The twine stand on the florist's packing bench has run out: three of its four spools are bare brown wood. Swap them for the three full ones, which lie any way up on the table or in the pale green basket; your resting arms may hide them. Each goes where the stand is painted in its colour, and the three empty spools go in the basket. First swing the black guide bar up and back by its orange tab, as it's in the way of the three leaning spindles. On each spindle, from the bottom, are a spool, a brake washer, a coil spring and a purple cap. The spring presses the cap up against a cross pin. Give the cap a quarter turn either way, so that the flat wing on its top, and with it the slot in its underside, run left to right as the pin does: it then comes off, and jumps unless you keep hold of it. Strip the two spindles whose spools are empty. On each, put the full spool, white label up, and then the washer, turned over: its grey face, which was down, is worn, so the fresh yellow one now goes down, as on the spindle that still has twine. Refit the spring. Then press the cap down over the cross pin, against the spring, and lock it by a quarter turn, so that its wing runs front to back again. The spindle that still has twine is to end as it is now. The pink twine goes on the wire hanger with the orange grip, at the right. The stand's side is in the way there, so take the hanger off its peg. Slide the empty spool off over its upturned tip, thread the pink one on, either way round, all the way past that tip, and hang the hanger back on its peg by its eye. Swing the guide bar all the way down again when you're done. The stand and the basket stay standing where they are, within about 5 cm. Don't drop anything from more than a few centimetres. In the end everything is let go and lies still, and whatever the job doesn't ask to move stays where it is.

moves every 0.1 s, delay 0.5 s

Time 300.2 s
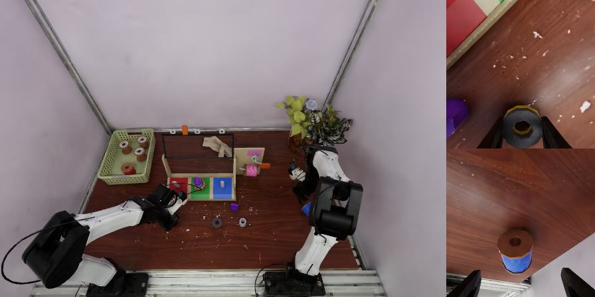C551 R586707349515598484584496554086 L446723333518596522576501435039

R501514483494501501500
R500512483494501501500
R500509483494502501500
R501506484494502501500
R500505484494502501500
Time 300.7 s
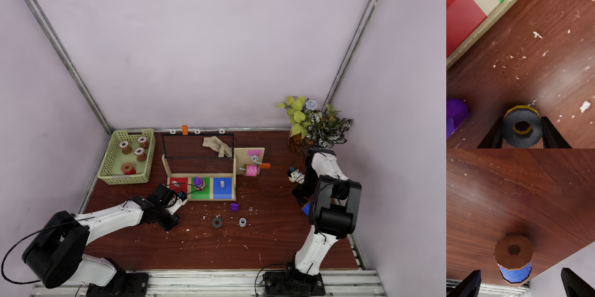C551 R586711348515598484583496555086 L446723333518596522576501435039

R500505483493502501500
R500505483493502501500
R500504484494502501500
R499502487495501501500
R499500492497501501500
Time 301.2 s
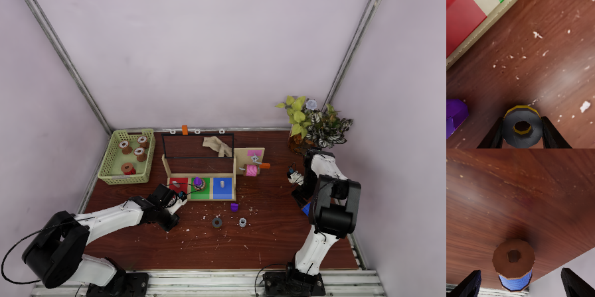C551 R587713348516598485583495556086 L446723333518596522576501434039

R499499496
hold
hold
hold
hold
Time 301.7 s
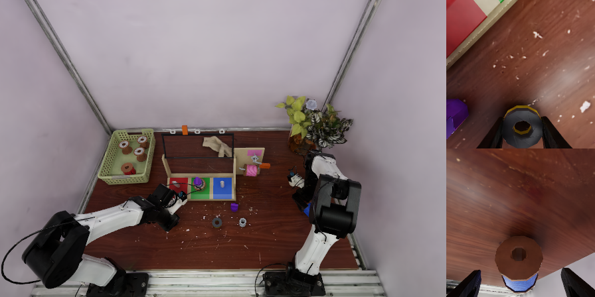C551 R587714345515597480584498555086 L446723333518596522576501434039

R501506499500500500500 L500502501
R502512498499500499500 L500504501
R503517499 L500504501
R504519501 L500504500
R505518503 L499505499500500500521
R505516504 L499505499500500500521
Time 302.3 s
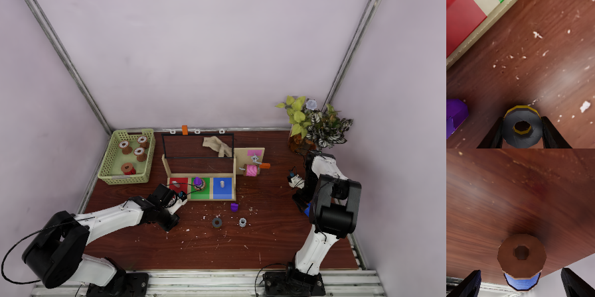C551 R587714344514597479584500555086 L446723333518596522576501434039

R505511506 L499505498500500500519
R504507506 L498506497
R503504506 L494495494
R502503506 L491482491
R502502505 L495467491500499499527
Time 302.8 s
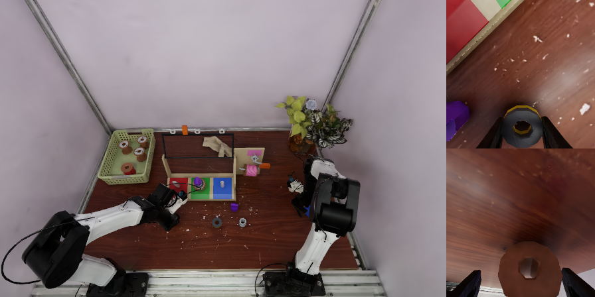C551 R587720341514596476584501554086 L447722334519595524576501435049

R502502504 L500457490502499498527
R501502504 L502465493501498498514
R501501503 L507468492502496496500
L511469492503494495500
L517463494506493492500
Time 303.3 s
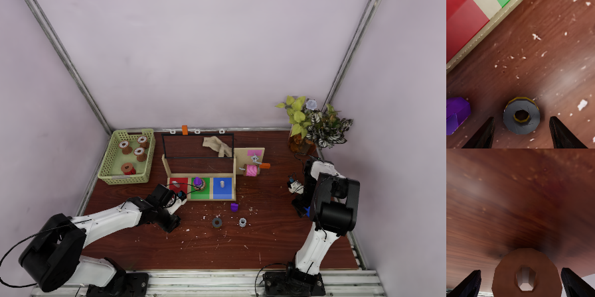C551 R587722341514596477584500554086 L446720333520595524576501434064

R500499501500500500460 L521457499509491490500
R500499501500500500460 L521456502509489489500
R500499501500500500460 L521457502509489489500
R500499501500500500460 L520456503509488489500
R500499501500500500460 L520455503510488489500
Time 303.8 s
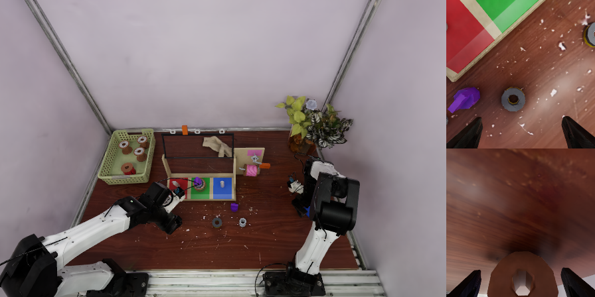C551 R588722342515596478584499554086 L449708331524593529576501435084

R500499501500500500460 L520454504511488488500
L519454505511487488500
L519453506511487487500
L520451507512487487500
R500488500 L524443508514486484500
